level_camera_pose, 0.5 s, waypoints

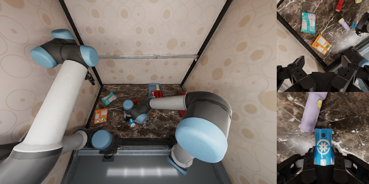R -70 817 324, 1 100 -1, 92 -1 38, 34. L -343 416 444, 0 100 0, 77 0 -64, 85. Camera 884, 0 77 64, 100 0 0
R483704331501600499592499538034 L414604361500600500577500436085

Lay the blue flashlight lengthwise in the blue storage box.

R482690331501600500592500538000
